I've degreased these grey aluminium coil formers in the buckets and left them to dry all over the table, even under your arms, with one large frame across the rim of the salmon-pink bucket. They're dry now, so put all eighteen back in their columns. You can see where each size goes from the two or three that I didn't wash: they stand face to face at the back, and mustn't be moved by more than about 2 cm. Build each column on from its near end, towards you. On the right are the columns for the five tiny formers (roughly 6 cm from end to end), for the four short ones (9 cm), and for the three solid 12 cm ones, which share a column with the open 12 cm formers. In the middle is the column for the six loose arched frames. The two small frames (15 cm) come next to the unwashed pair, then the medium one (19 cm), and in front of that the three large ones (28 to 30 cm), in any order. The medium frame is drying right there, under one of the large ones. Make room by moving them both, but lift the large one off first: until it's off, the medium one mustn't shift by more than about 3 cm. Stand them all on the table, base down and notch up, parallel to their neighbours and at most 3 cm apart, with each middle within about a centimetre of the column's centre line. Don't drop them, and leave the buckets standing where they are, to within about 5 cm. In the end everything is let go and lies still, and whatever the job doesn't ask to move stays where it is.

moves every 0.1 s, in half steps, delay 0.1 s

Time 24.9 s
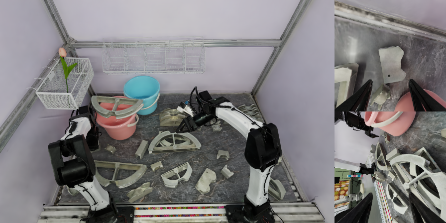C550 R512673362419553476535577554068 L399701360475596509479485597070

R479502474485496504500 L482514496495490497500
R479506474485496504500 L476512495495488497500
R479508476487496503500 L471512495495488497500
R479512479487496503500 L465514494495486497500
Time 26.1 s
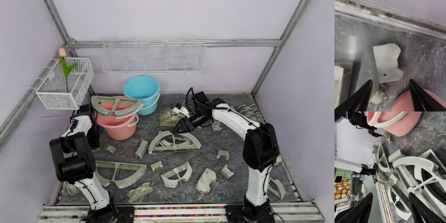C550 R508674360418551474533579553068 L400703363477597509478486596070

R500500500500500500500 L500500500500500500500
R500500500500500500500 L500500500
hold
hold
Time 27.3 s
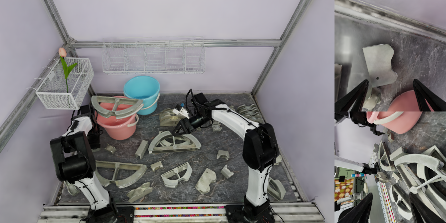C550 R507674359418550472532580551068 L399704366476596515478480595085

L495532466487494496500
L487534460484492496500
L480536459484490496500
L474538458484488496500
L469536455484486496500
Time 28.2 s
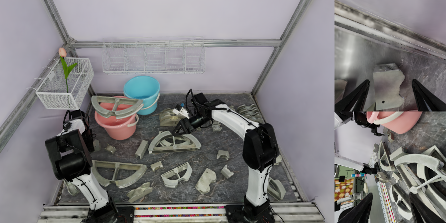C550 R507674359418550472532580551068 L390709361476597507467485593078

L521512497493506501493
L523510498495506502493
L523506498495506502500
L525506495493506501500
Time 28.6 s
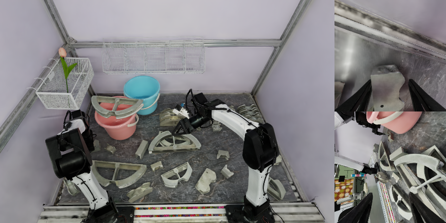C550 R507674359418551472532580551068 L390711361476597507467485593069

L526508493493506501500
L526508493493506501500
L526508493493506501500
L524508492493506501500
L521508490494506499500
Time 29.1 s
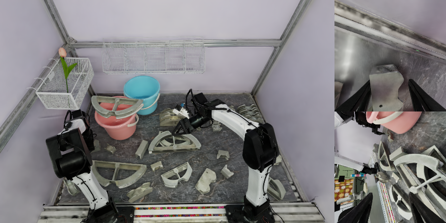C550 R508674359418551473533580551068 L390711362476597507467485593069

L513506491494504499500
L504500493
L503498495
L502498496
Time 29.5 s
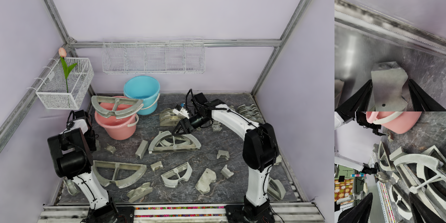C550 R508674359418551473533580551068 L392712361476597506469487594069

hold
hold
hold
hold
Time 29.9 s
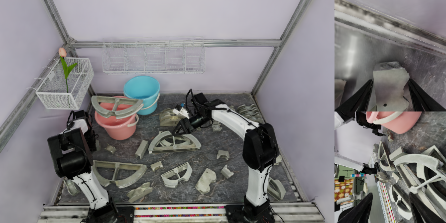C550 R508674359418551473533580551068 L392712360476597505469488594069

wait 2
L504498504503502499500
L509500504503504499500
L509500504
L507500504
L503498504
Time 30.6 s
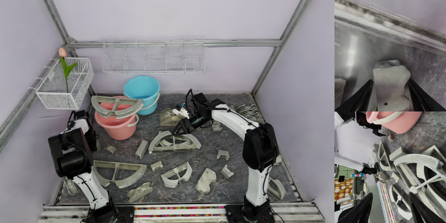C550 R508674359418551473533580551068 L393712360476597505470488595069

hold
L501496503504502500491
L501496503504500500491
L501494503504500500495
L499494506
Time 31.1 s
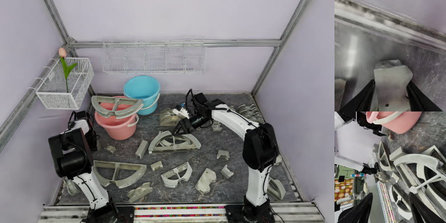C550 R508674359418551473533580551068 L394712360476597505471488595060

L500496504
hold
hold
hold
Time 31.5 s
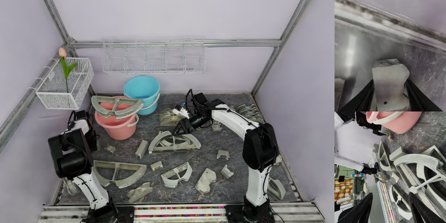C550 R508674359418551473533580551068 L393712361476597507471486595060

L499500497498500499460
L498500499498500499460
L497496501500500500460
L496492504502500501460
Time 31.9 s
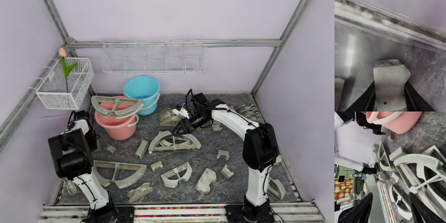C550 R508674359418551473533580551068 L394712361476597507471486595049

L496478504511500505460
L497464505518500509490
L500450504532498516490
L497438510545498522490
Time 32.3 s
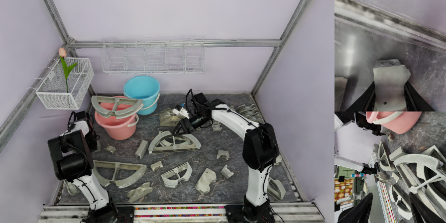C550 R508674359418551473533580551068 L394711360476597508471485594049

L501424503551498523490
L504412497553500524490
L504416502547500523490
L522426504534512517490
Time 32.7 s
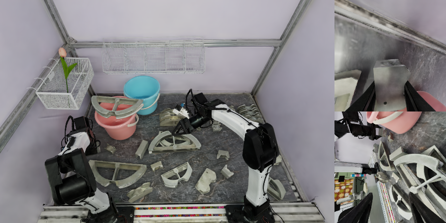C550 R508674359418551473533580551068 L397702354468591527473465590049

L540440504521522511490
L557450506512534508490
L570454504505542507490
L576456509503550508490
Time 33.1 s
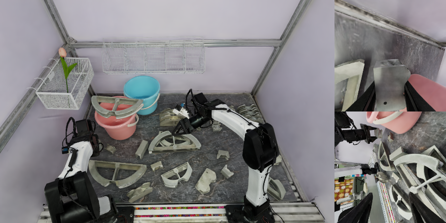C550 R508674359418551473533580551068 L405693352468587539485455588049

L580460511501552507490
L579464513501554507490
L578464514501554507490
L576460518504554509490
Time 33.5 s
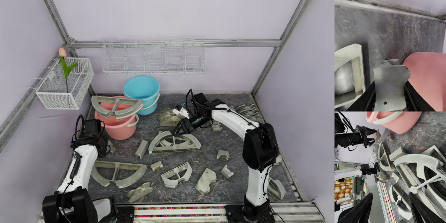C550 R508674359418551473533580551068 L419690351478587544510457590049

L577456521508556511490
L576450527513556511490
L575446533517554511490
L574442539521554511490
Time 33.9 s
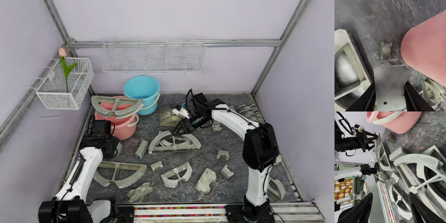C550 R508674359418551473533580551068 L430689350488588545534461586049

L575440542526554511490
L576440545530552513490
L580440547534552513490
L583444548537552512490
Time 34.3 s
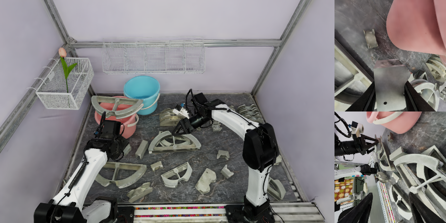C550 R508674359418551473533580551068 L444686350499587549561461569049

L583446548538550510490
L584452547539550511490
L586458543539548511490
L590462538542548510490
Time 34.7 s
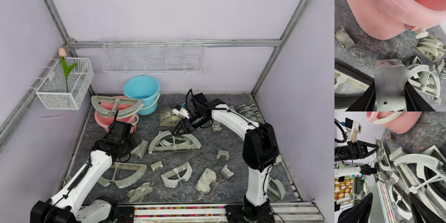C550 R508674359418551473533580551068 L457684352510582556579460546049

L593460538543546508490
L594460536546544507490
L596458532545544504490
L596460528544542502490
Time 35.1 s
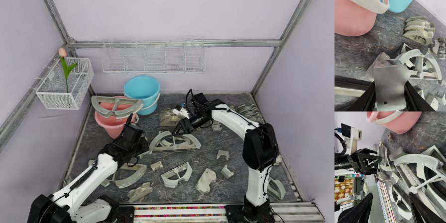C550 R508674359418551473533580551068 L471684351521578559590461518049

L594462522542540501490
L570464526537526498490
L563466525533522496490
L559468525530518493490
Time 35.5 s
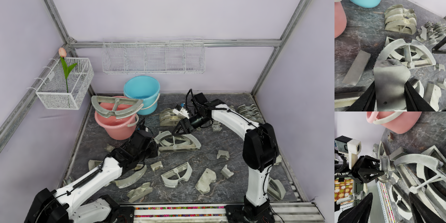C550 R508674359418551473533580551068 L483685348532573560593464495049

L560468523529518492490
L556468521527516491490
L548470524524512492490
L543470526521508490490
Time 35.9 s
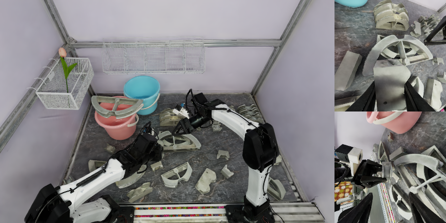C550 R508674359418551473533580551068 L488686347537571560593466484049

L538474528521506490490
L534474526519504489490
L535474524518504491490
L537474525516504490490
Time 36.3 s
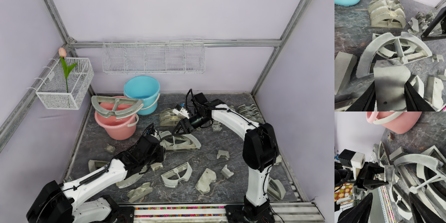C550 R508674359418551473533580551068 L491688346538571559592467480049

L537472525517504488490
L530468529517502488490
L528464530518502487490
L526464529518500487490
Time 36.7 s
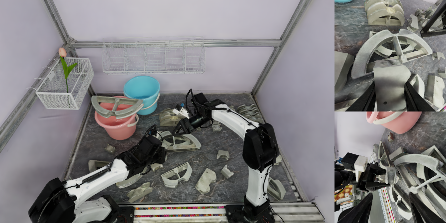C550 R508674359418551473533580551068 L492690345539572558592467478049

L526464529517500488490
L524466528517500488490
L524466528517500488490
L522466527517500488490
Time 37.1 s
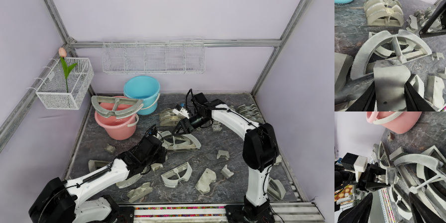C550 R508674359418551473533580551068 L493689346540571558592467477049

L518466522514500489490
L515472519512500490490
L509478513508498493490
L506484510504498496490
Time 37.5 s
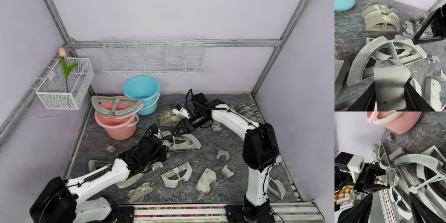C550 R508674359418551473533580551068 L495687348542566562590465476049

L504490504
L504494502
L504494502
L502492501
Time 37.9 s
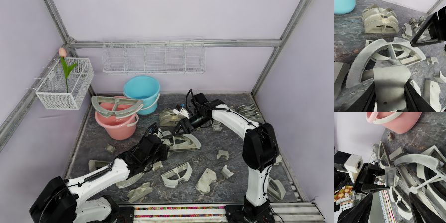C550 R508674359418551473533580551068 L495686349542565563590465475049

L501494503
hold
hold
hold
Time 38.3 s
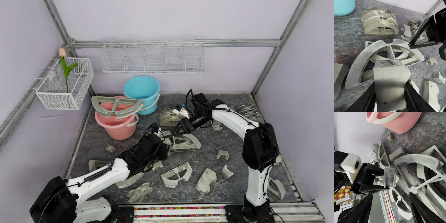C550 R508674359418551473533580551068 L496685349543565563590464475049

hold
R487502496498504504500
R476504490497506505500
R464514487497508505500
R460514482498506504500
R462504487501504503500
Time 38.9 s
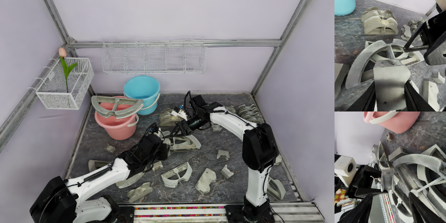C550 R505677359418550473533581549068 L496685349543565563590464475049

R469498496503506504500
R483498498504506502500
R489504495500504500500
R492504489
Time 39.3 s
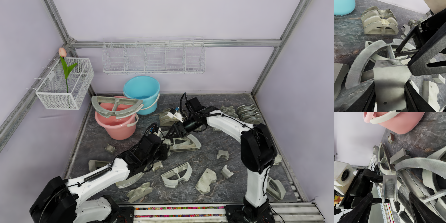C550 R500679357417549474532581549068 L496685349543565563590464475049

R492508485498500499500
R492512480
R494512481497498496500
R495512484
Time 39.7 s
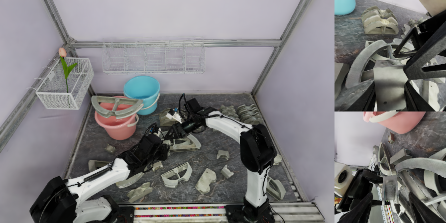C550 R499679356417549473532581549068 L496685349543565563590464475049

R496508489497500496477
R500508491497500496477
R500508491496502498487
R499508493
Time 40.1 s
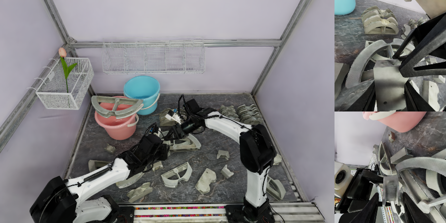C550 R498680355417549472532581549046 L496685349543565563590464475049

R499508493
R501506494
R500502496
hold
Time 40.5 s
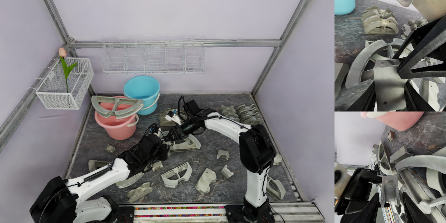C550 R498681355417549472533582547045 L496685349543565563590464475049

R500496500
R500494500
R501494498
R501494498
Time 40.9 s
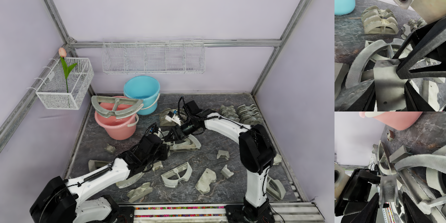C550 R498681355417549472533582546045 L496685349543565563590464475049

R501494498
hold
hold
hold
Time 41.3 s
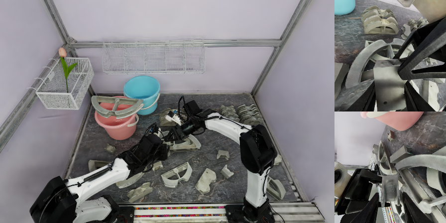C550 R498681354417549473533582547045 L496685349543565563590464475049

hold
R500500500500500500460
R500500500500500500460
R498494499501498503469
R496488498500498504469
